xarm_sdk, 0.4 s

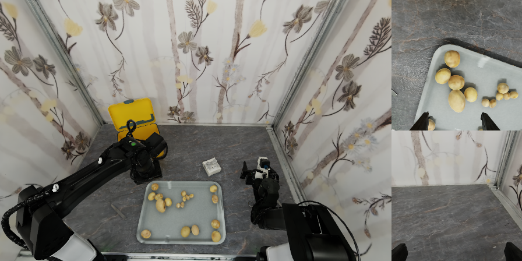R 366 -327 131, 98 -10 -15, -10 -100 1, 95. L 278 133 159, 13 1 -99, 33 -94 4, 51. Camera -44 -50 803, 68 0 -73, 1 -100 1
right.set_servo_cartesian([366.3, -326.8, 130.9, 175.5, -81.3, -1.1])
right.set_gripper_position(848)
left.set_servo_cartesian([278.4, 132.7, 159.0, 177.8, -7.1, 19.8])
left.set_gripper_position(461)

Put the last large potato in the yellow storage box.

right.set_servo_cartesian([366.3, -326.9, 131.1, 175.5, -81.4, -1.1])
right.set_gripper_position(850)
left.set_servo_cartesian([231.1, 118.3, 146.2, 180.3, -1.3, 26.0])
left.set_gripper_position(462)
